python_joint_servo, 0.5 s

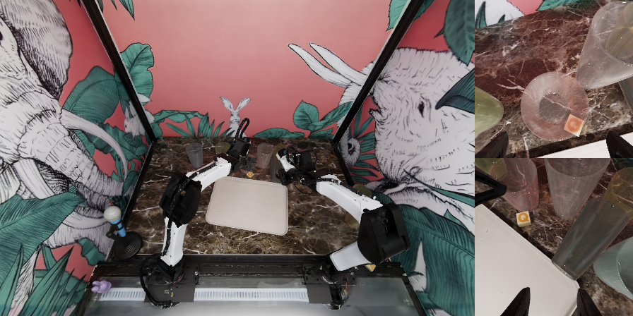R joints 20 87 61 -22 -6 -6, 384 -147 146, 58 32 -75, 47 -88 0, 38. L joints -33 117 91 -21 -8 -9, 474 21 126, 64 -26 -73, -36 -93 2, 89. Camera -127 64 882, 63 -1 -77, 0 -100 1
right.servo_j([0.352, 1.522, 1.060, -0.378, -0.108, -0.112])
right.gripper.move(0.038)
left.servo_j([-0.578, 2.042, 1.594, -0.358, -0.147, -0.156])
left.gripper.move(0.089)

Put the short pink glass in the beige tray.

right.servo_j([0.072, 1.607, 1.255, -0.617, -0.476, -0.580])
right.gripper.move(0.091)
left.servo_j([-0.562, 2.299, 1.750, -0.291, -0.154, -0.155])
left.gripper.move(0.090)
